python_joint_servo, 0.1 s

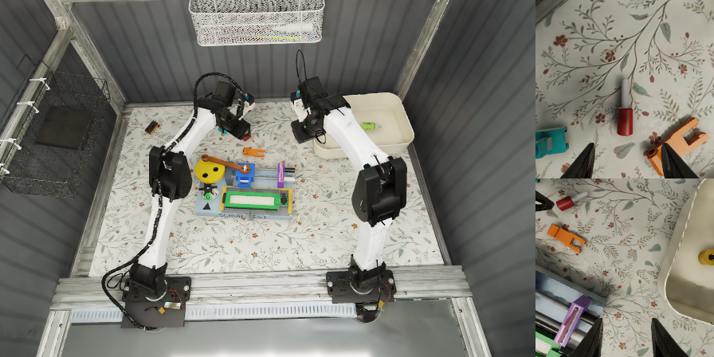R joints 18 108 101 -58 0 -4, 431 -157 182, 40 15 -90, 38 -93 1, 43. L joints -22 146 137 -53 11 18, 548 51 74, 36 -34 -87, -68 -73 1, 53. Camera -182 -48 959, 50 1 -86, -3 -100 -3
right.servo_j([0.322, 1.877, 1.762, -1.004, -0.007, -0.065])
right.gripper.move(0.043)
left.servo_j([-0.375, 2.544, 2.395, -0.927, 0.191, 0.312])
left.gripper.move(0.053)

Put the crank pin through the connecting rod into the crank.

left.servo_j([-0.374, 2.584, 2.402, -0.896, 0.199, 0.345])
left.gripper.move(0.054)
